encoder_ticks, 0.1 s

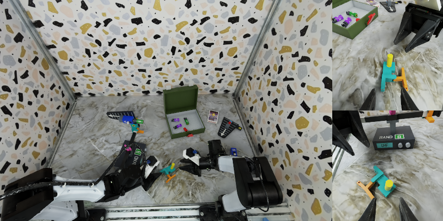R joints 3 86 22 -5 -64 -60, 210 -143 68, 13 90 -41, 98 -18 -9, 33. L joints -65 81 23 26 -8 -10, 171 -18 95, 48 -71 -51, -80 -60 7, 32. Camera -119 -55 884, 64 -2 -77, -3 -100 0
2084,3026,2299,1991,1320,1370,33,1303,2972,2313,2348,1952,1937,32

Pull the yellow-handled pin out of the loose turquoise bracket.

2084,3027,2299,1991,1320,1369,34,1322,3010,2300,2328,1973,1982,31
